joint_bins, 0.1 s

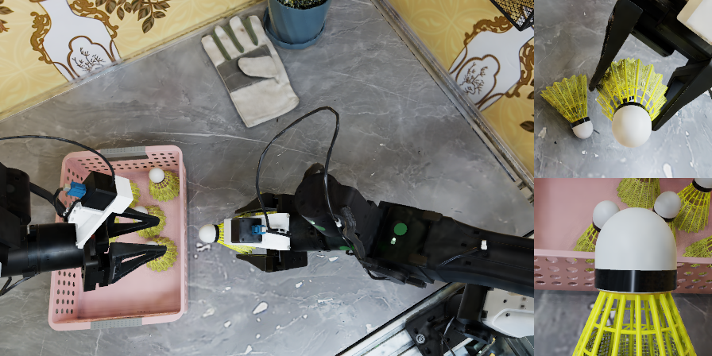R joints 36 79 39 4 -17 -22, 280 -35 134, 46 69 -55, 88 -44 18, 63. L joints -12 115 99 -82 63 79, 324 80 206, -25 -86 -45, -94 11 31, 46. Camera 159 -3 745, 28 -16 -95, -49 -87 0

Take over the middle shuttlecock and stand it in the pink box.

128 128 128 128 128 128 159 128 128 128 128 128 128 128
